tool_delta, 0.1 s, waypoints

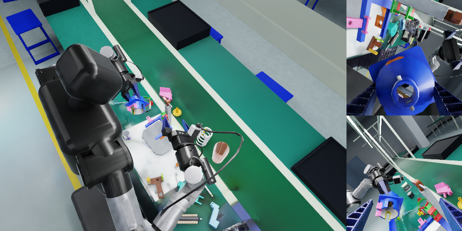R 6 849 517, -24 0 97, 77 61 19, 100. L -188 938 680, 55 37 -74, 51 -86 -5, 76. Camera 1228, 0 84 53, 100 0 0

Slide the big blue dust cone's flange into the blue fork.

R514488501509514494499 L500522505489495486485
